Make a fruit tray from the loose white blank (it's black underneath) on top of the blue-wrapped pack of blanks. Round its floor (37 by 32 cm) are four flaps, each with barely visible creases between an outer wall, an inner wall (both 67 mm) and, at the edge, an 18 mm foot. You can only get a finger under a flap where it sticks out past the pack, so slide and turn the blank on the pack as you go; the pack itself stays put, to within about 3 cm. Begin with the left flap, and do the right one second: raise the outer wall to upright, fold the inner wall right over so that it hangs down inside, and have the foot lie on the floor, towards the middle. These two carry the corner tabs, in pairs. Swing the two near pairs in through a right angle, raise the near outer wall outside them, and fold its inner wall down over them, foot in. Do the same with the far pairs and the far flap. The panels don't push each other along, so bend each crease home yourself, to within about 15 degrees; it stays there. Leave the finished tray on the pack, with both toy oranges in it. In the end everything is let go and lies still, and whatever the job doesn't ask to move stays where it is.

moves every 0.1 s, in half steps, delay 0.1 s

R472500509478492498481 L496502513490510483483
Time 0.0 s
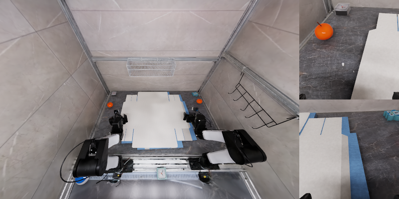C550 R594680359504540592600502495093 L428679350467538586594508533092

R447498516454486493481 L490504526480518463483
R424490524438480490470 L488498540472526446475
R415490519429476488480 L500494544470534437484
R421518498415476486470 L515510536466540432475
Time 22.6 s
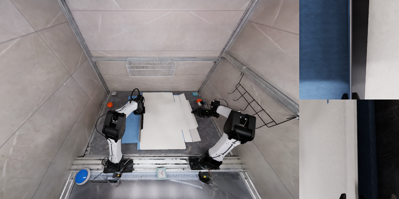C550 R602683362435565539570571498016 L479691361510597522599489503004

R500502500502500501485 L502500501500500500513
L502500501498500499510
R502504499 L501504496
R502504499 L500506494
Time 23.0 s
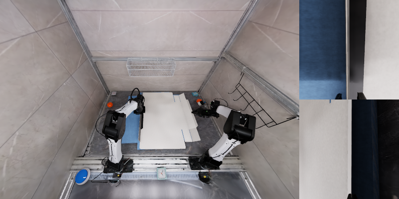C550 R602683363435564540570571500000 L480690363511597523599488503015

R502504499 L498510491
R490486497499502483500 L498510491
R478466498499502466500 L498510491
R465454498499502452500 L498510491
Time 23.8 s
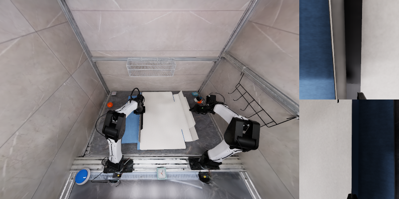C550 R591673362456581540588547502001 L480690362511597522599488503015

R460472501499506437500 L499506498
R448468501499506437500 L498506499
R440468499499508437500 L500504500
R435478500500508435500
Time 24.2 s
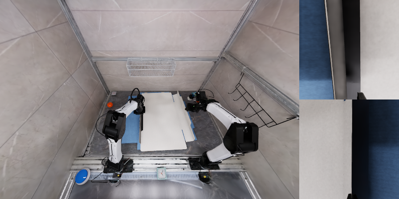C550 R578667362479589540598521505001 L480691362511597521599488503015

R435490500500510435500
R445516503499512433500
R451536504499512433500
R461552505499512433500
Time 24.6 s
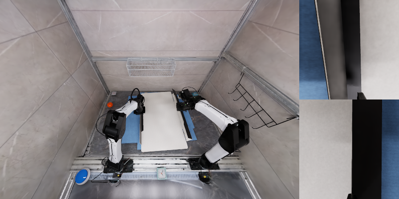C550 R562666361503591541600494506001 L480691362510597521599489503015

R469554506501510432500
R486560506503510432500
R500564506503510432500
R519568507504510430500
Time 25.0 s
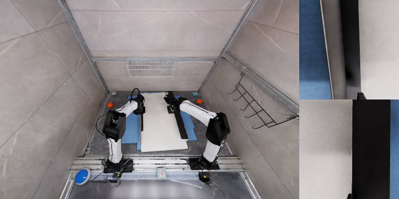C550 R553674361527587541594467506001 L480691362510597521599489503015

R529568508504510430500
R533546508505508445500
R531522507507506462500
R529502506507506477540
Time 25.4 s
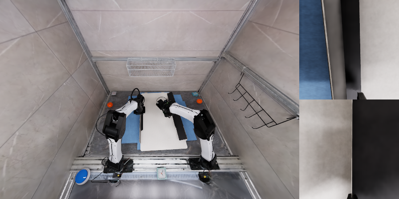C550 R554683361546579541585448505001 L480691362510597521599489503015

R527498508506506481540
R525500507503504482528
R523502507503502482500
R517502507503502484500
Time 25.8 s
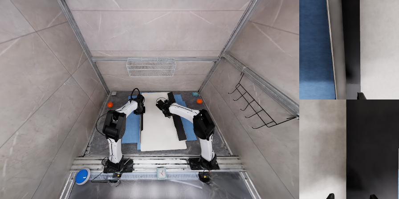C550 R555682362549576542583445503043 L480691362511597521599488503015

R511504505501500488500
R507504504500500492500
R504500501
R494484500498502514515
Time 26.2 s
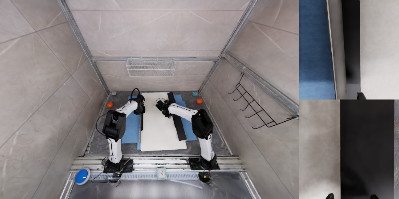C550 R557682362553573542580440502043 L480691362511597521599488503015

R485470500494502529515
R484456499490504543520
R490442497487506552513
R504428495486504556517
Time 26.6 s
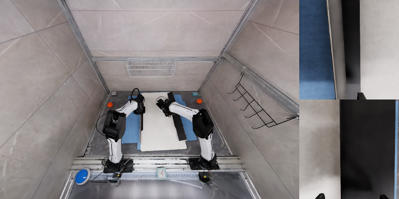C550 R556681363548579539585448501066 L480691362511597521599488503015

R513420491483502558511
R524440490479500557506 L499472504500500500516
R531460488478496556500 L499444510500500500516
R536480485476494555500 L499408516502500501510
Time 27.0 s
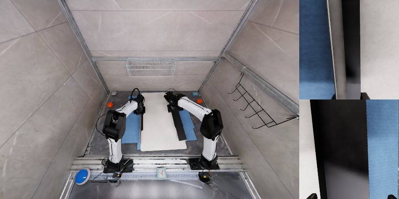C550 R563672364528591529596471497080 L480689362510597521599489503031

R534486485475492557500 L500382523
R513516483482490547500 L496374513
R490542483489486536500 L491376504493500502500
R471562483497484530500 L489426488489502503500
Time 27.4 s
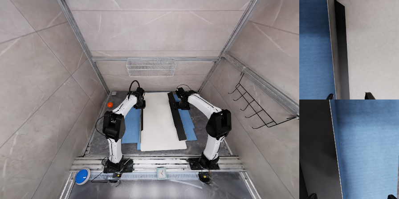C550 R573676363512598516599488495080 L482668369513595528599486502032

R462566495504486528500 L488476478484502506500
R472552511509488526483 L486512469481502507500
R480542517513490520483 L487514480486500504500
R486524519513492520476 L490502491493500502500
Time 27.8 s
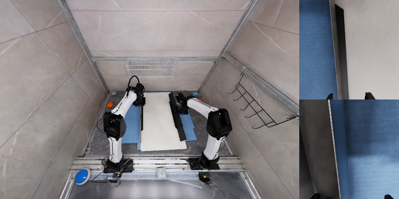C550 R571687360505599514600495499063 L481665367511597523599488503032

R494516515510494522485 L493496496
R494506513508494523478 L494496498
R495502511508492523486 L498496501
R494502507508492523478
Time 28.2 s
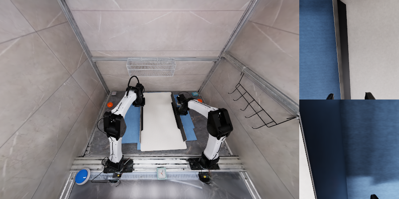C550 R572691361500599516600500498035 L480665366511597521599488503032

R493502504508492523485
R491494504507492521472
R491486504508492517480
R491482504507492512494
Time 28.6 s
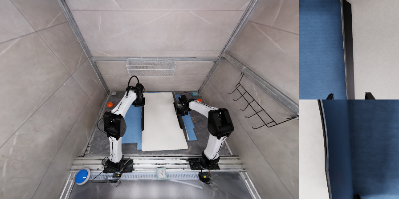C550 R573693361495599515600505499004 L480665366511597521599489503032

R488484505507494512500
R486484504507494510500
R488484505507494510500
R488470505507494510497
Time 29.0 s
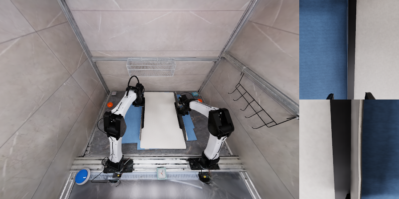C550 R573693361494599515600506499004 L480665366511597521599489503032

R488458505508496509497
R473458494507496506497
R459462482505496506497
R455476468
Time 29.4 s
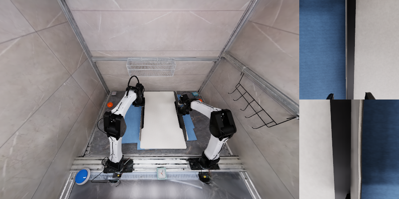C550 R572690361491598518600509500004 L480665366511597521599489503032

R451492453
R466500461499498502520
R478498481501500502520
R487492502503502503515
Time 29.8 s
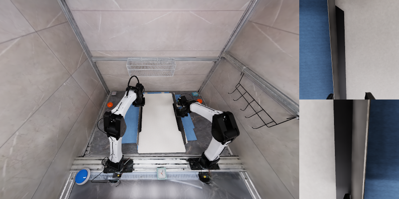C550 R567689355490598517600509503022 L480665366511597521599489503032

R491494502
R492496500
R492496500
R492456506500502500511 L491504460504508501500
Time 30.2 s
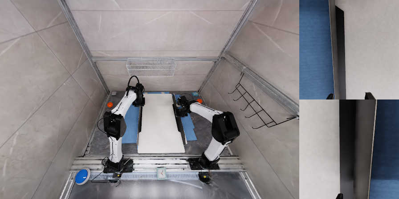C550 R567689356490598518600510502022 L480665366511597521599489503032

R492418514500500500511 L484506420506516502500
R495382526502500501506 L475504385510524503491
R499370527 L480478384518528501491
R513420454497486495494 L483472395525530499490
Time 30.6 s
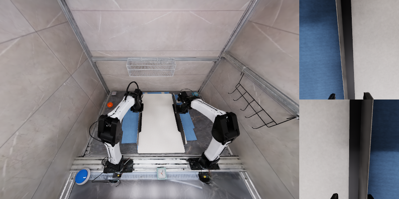C550 R565676361488597522599511502033 L476670352510598516600491497026

R525472384496474493494 L483482395525530501495
R534514333495462488489 L484498389520530502492
R528514331501454490493 L485502387518532503495
R518506353510450493490 L483502387518532503493
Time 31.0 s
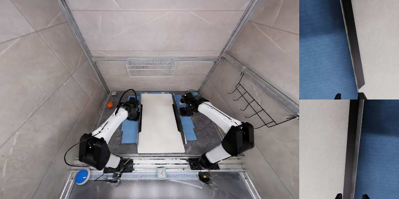C550 R570669340488597521599509514021 L471669330513596523598491482014

R515506363514450494493 L481502386517532505495
R515508363514450494491 L480506384515530504495
R517510361512450493494 L478508381513530506500
R519512370509456492489 L475514385510528507492
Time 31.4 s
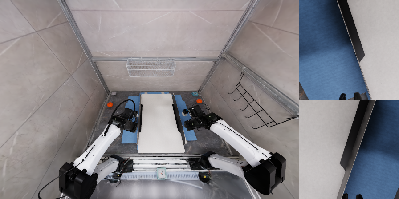C550 R572669316483595528593506538008 L469668312517594530594493467006

R521514377505460489493 L475518391505526510494
R519516406500470487500 L477518414501518511500
R519518428496478486500 L479520436499514510500
R517518461494488486500 L483520460497508510500
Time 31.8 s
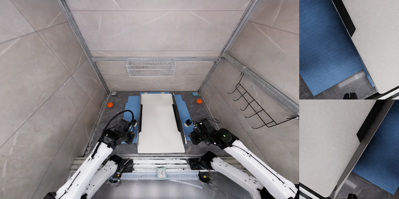C550 R573668300477592531584503554000 L467669299520593532590496457000

R516518480493494488500 L485518473498504508500
R513514491495498490500 L488514484498504508500
R512512495495498490500 L489514486498502506500
R509512496496498491500 L491514489498502506500
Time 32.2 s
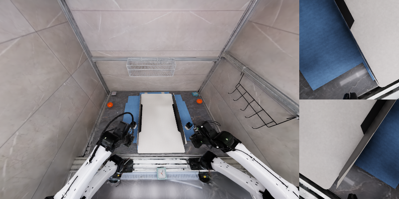C550 R574669298478593529583502555000 L466669297519593531590497456000

R509510496496498491500 L491512489
R507510498496498493500 L492510491
R505506497497498495500 L495504494
R502504499
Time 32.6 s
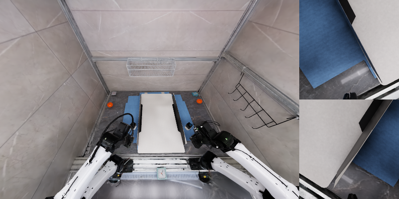C550 R575670298481594528583500555000 L465671296517594530590498456000

hold
hold
hold
R511544505500506500500 L516542501500506500500
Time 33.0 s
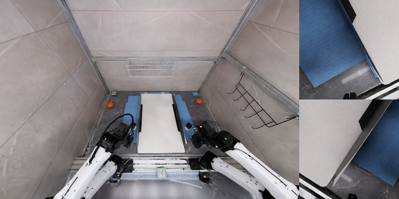C550 R575670298482594528583500556000 L465671296517594531589499455000

R522586511500514500500 L531582501500512500500
R502604513499516502500 L543602504502510499500
R471586521507512506500 L549590518508504494500
R423534530514512510500 L575542534513498491500
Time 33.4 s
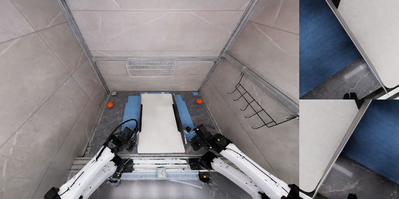C550 R578687295487597522585499553000 L468687292516596524585499447000

R395500532516520511500 L599504539515492490500
R384478548515532513500 L614478552516490488500
R382466564514542515500 L616464565515484486500
R392460585516546517500 L608460586515482484500
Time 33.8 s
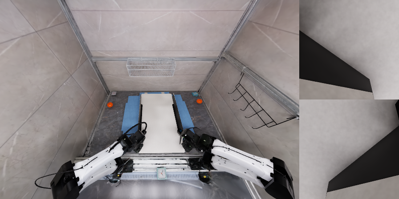C550 R564690296491597522586496551000 L482690293514596523582501443000

R400462592516542517500 L600464594513484485500
R422468588514536515500 L579472587512488487500
R441476581511530512500 L562476580510490488500
R461480578509526511500 L544480577509492490500
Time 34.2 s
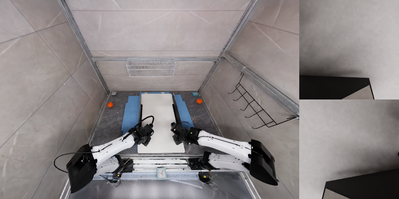C550 R552688307493596527592496538000 L494688304516595526584501446000

R470482581508524509500 L533482580507494492500
R478482562508520509500 L526484562507496492500
R481482543508514509500 L522486540507500492500
R486446511508506509500 L519450507505500491500
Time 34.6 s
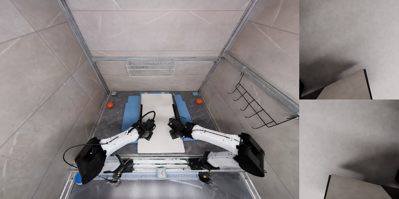C550 R550688314494596528595497531000 L496688312515595528586501449000

R490410491507504506500 L516412488504500493500
R490372491507498506500 L514374487504498493500
R495352490507494506500 L509356490502498492500
R516400515 L506412471512512503514
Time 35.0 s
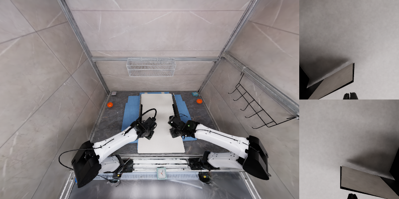C550 R547672314489594532595500532000 L499672311521593531585499447000

R536454535 L505474445521530512509
R552494565491508495519 L510520424529544521513
R553498590487516500519 L513528433538548521506
R542492606487518509534 L525518451546548515513
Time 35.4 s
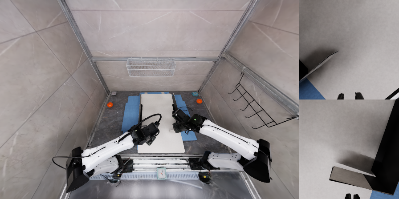C550 R555668323493595529596499527019 L500672298520592535570512430015

R537488611488518513520 L535512460550548508509
R535486610488518513525 L538508461550550506513
R536488613488520513516 L542506462551550504509
R541508618486522513509 L545504461551550502506
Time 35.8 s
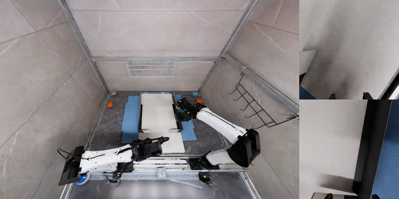C550 R562668339493597524599503514049 L504677289524586545546530417030

R546528622485524514500 L545504459551548502500
R531574588488516511500 L545508459549548502500
R512610553493506508500 L547516461549548502500
R491604522500498506485 L537536481549548504500
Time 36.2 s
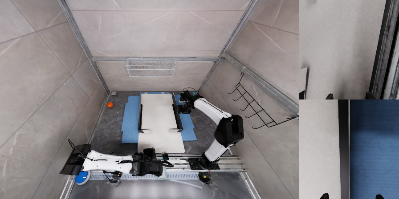C550 R571678356493598517600507500054 L509682278537576554512554417033

R482588518504496507485 L532548499547548503500
R482554526508498509491 L528546512534532497500
R481532528510498507500 L535534514520518489500
R483518522508500507500 L541516510509506482500
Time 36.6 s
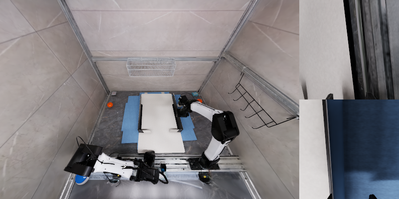C550 R570690356492598516600508501039 L508693277542570558489567427033

R485512514507500506500 L538506507506502481500
R488508511 L529496506503498484500
R490506507 L522492509502496486500
R490506505 L518490509501496488500
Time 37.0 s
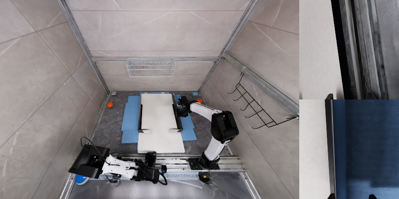C550 R570691357492598519600508501039 L511695277547567558490569428033

R490506505 L514492510503496490500
R491506504 L510494509502496492500
R494506500 L508494509502494494500
R496502501 L506496508502496494500
